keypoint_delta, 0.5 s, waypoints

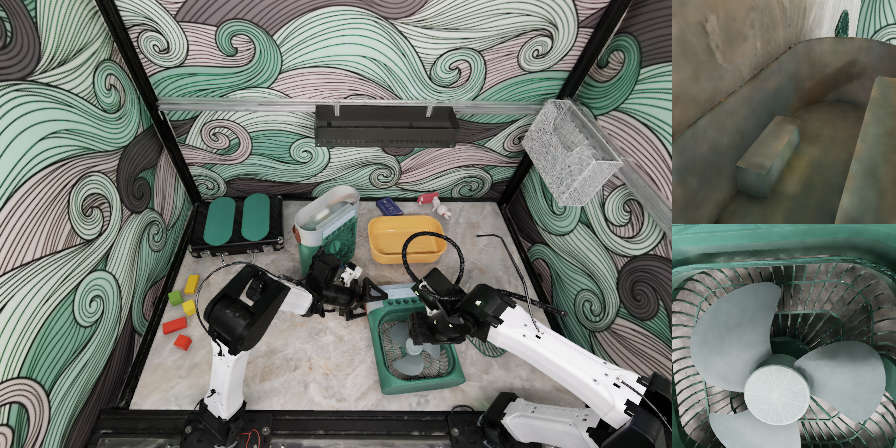R 216 750 302, -12 97 23, 99 10 7, 61. L 115 832 417, 92 38 -2, 38 -92 4, 88. Camera 884, 1 76 65, 100 -1 0

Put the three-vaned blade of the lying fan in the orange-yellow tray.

R477493500518512489527495498 L500500500498504500502495501
